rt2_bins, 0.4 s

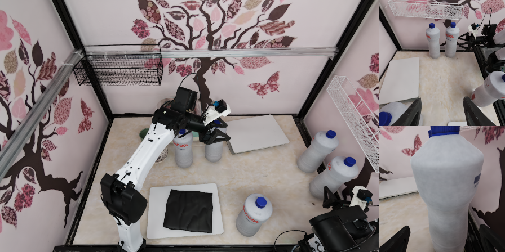R 202 -477 144, 99 -8 -12, -8 -99 -6, 94. L 327 -28 364, 2 -91 -42, -100 -3 2, 54. Camera -128 87 918, 66 1 -75, -1 -100 -2

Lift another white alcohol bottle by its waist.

0 144 126 124 129 128 128 0 128 128 128 128 128 128 108
